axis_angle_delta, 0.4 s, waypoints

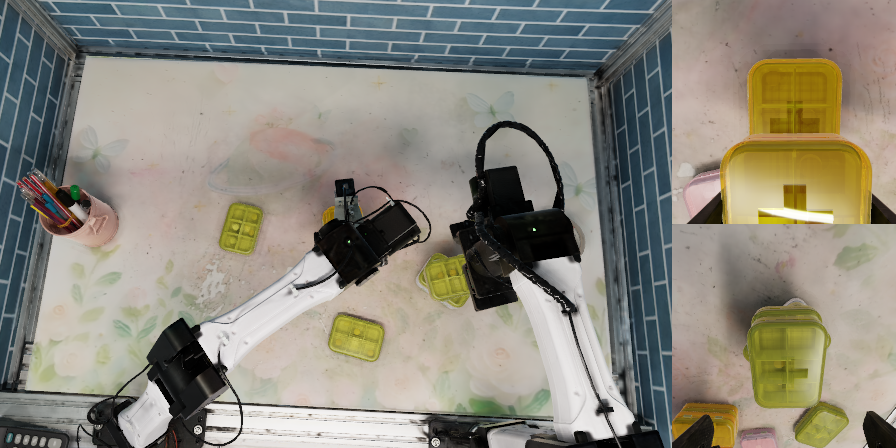R 295 -246 165, -2 0 -100, -96 -28 1, 88. L 340 -42 93, 31 5 -95, 16 -99 0, 71. Camera 174 -27 948, 23 1 -97, 5 -100 0

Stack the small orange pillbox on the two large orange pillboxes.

right rotation: 0.19 -0.92 0.34 0.1; gripper: 8.9
left position: 0.4 0.2 0.4; rotation: 0.91 -0.34 0.23 1.6; gripper: 6.7
